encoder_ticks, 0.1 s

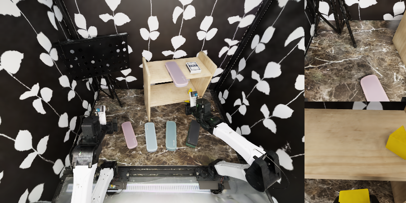R joints 25 70 52 -7 11 5, 375 -169 246, 89 19 -42, 21 -98 0, 27. L joints 2 34 58 -53 -2 0, 213 314 304, 87 5 -50, 5 -100 -2, 90. Camera -138 79 887, 64 -2 -77, -1 -100 1
2330,2840,2637,1970,2175,2104,27,2074,2440,2710,1450,2022,2047,90

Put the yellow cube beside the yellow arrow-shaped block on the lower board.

2330,2824,2644,1964,2189,2103,0,2072,2437,2719,1478,2045,2049,90
